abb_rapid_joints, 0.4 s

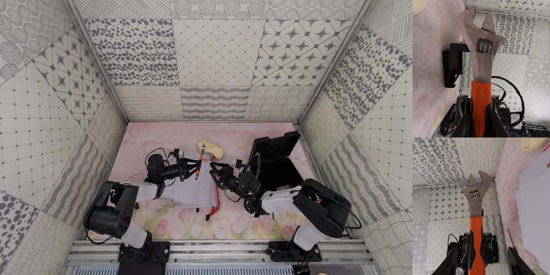R joints 49 94 30 61 0 93, 290 27 173, 66 75 -7, -10 -1 -99, 56. L joints -12 89 28 53 59 -88, 305 93 180, 31 -95 -5, 11 -2 99, 26. Camera -117 60 881, 64 -1 -77, 0 -100 0
T_ROB_R: MoveAbsJ [49.4,94.2,30.2,60.5,0.3,93.5], vmax, fine, tool0;
T_ROB_R: g_MoveTo 56.0;
T_ROB_L: MoveAbsJ [-12.2,89.1,28.0,53.3,59.4,-87.7], vmax, fine, tool0;
T_ROB_L: g_MoveTo 25.8;

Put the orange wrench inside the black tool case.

T_ROB_R: MoveAbsJ [48.8,95.7,32.6,59.8,-0.3,93.1], vmax, fine, tool0;
T_ROB_R: g_MoveTo 46.4;
T_ROB_L: g_MoveTo 0.0;
